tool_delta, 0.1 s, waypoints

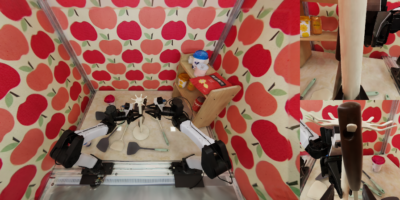R -12 582 408, -99 2 14, 14 0 99, 36. L -63 641 408, 99 0 15, 15 -5 -99, 18. Camera 903, 0 77 64, 100 0 0

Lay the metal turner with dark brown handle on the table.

R509509519496502493501 L500500500501499499495
